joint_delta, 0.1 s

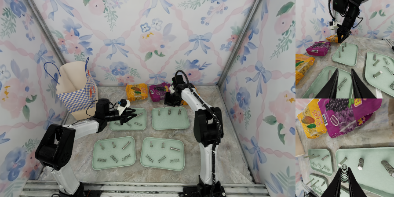R joints 9 123 106 -49 -18 23, 497 -169 111, 32 38 -87, -10 -90 -43, 16. L joints -18 106 58 24 52 19, 398 34 157, 29 -92 -25, -95 -30 2, 30. Camera -103 -56 878, 64 1 -76, -3 -100 -3

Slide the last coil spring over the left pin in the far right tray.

R506505482517510531484 L500500500500500500501
